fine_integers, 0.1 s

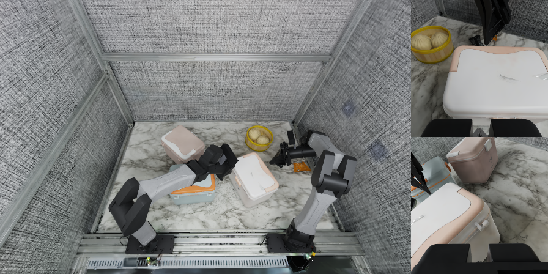R 340 -279 124, 14 89 -44, 88 -31 -35, 0. L 271 -51 153, 31 -78 -55, -92 -38 1, 0. Camera -121 66 900, 63 -1 -77, -1 -100 0
33957,-27946,12406,-18575,-10377,-8192,0,27118,-5064,15326,19766,-13121,10584,0

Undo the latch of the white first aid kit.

34879,-26878,12872,-18224,-10541,-8617,0,27324,-5450,15375,19754,-13122,10601,0
